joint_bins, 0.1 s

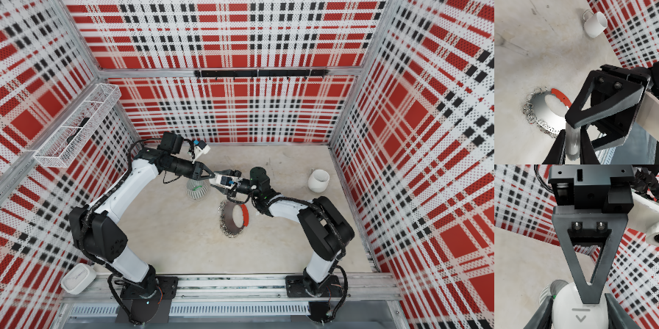R joints 36 97 52 45 -36 -32, 330 60 236, 31 95 -2, 82 -26 51, 50. L joints -17 95 90 -55 45 1, 339 77 250, 13 -78 -61, -56 -57 60, 14. Camera -127 -66 875, 64 0 -77, 0 -100 -1

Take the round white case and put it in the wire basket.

128 128 128 128 128 128 126 128 128 128 128 128 128 19
